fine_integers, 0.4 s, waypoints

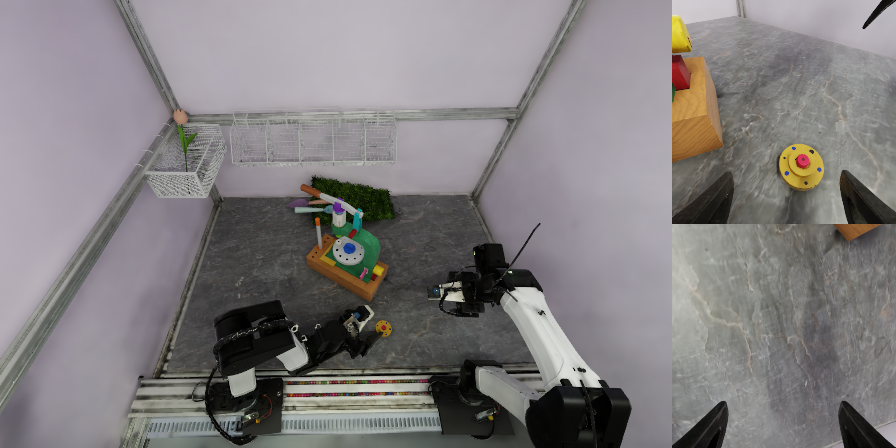R 220 -283 132, 30 17 -94, 95 -3 30, 76. L 169 -47 59, 48 -80 -35, -84 -54 8, 73. Camera -113 59 888, 63 -1 -78, -2 -100 0
22028,-28285,13215,21271,21254,5213,7552,16887,-4656,5892,19404,-9947,12780,7350

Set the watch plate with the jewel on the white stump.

22049,-28341,13114,21260,21298,5125,7562,15516,-6168,3941,19403,-11099,12826,7446
